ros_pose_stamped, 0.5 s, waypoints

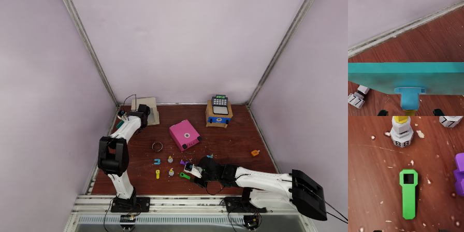R 129 -33 59, 20 59 -78, 95 -33 0, 47. L 405 369 148, 31 68 -66, 90 -44 -4, 40. Camera -112 59 873, 64 1 -77, 0 -100 -2
right_pose: {position: {x: 0.1292, y: -0.0325, z: 0.0589}, orientation: {x: -0.768, y: -0.547, z: -0.270, w: 0.192}}
right_gripper: {position: 0.0470}
left_pose: {position: {x: 0.4050, y: 0.3693, z: 0.1477}, orientation: {x: -0.779, y: -0.473, z: -0.338, w: 0.233}}
left_gripper: {position: 0.0403}

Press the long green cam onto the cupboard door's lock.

right_pose: {position: {x: 0.1380, y: -0.0074, z: 0.0161}, orientation: {x: -0.763, y: -0.554, z: -0.270, w: 0.195}}
right_gripper: {position: 0.0469}
left_pose: {position: {x: 0.4058, y: 0.3692, z: 0.1488}, orientation: {x: -0.779, y: -0.474, z: -0.340, w: 0.232}}
left_gripper: {position: 0.0415}
